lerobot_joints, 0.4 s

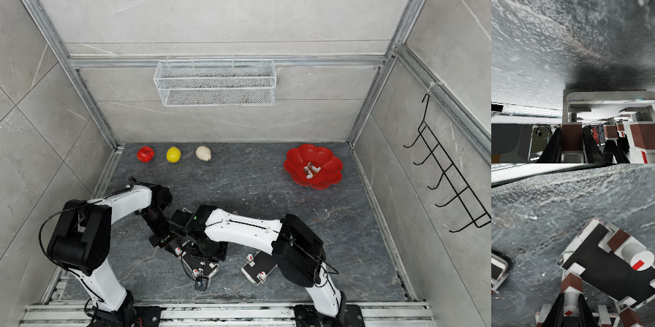R joints 66 117 95 -69 0 -105, 159 48 76, -2 -1 -100, 16 99 -1, 14. L joints -13 102 60 -72 31 -49, 190 170 56, -46 -43 -78, 68 -74 1, 17. Camera -122 -57 879, 65 0 -76, -1 -100 0
{"right_j1.pos": 66.0, "right_j2.pos": 116.9, "right_j3.pos": 94.8, "right_j4.pos": -68.7, "right_j5.pos": -0.1, "right_j6.pos": -105.3, "right_grip.pos": 15, "left_j1.pos": -13.4, "left_j2.pos": 102.2, "left_j3.pos": 60.2, "left_j4.pos": -72.2, "left_j5.pos": 31.4, "left_j6.pos": -48.6, "left_grip.pos": 19}

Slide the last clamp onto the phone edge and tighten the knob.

{"right_j1.pos": 66.2, "right_j2.pos": 117.8, "right_j3.pos": 96.0, "right_j4.pos": -68.7, "right_j5.pos": 0.4, "right_j6.pos": -105.8, "right_grip.pos": 0, "left_j1.pos": -13.4, "left_j2.pos": 102.2, "left_j3.pos": 60.2, "left_j4.pos": -72.1, "left_j5.pos": 31.0, "left_j6.pos": -48.6, "left_grip.pos": 0}
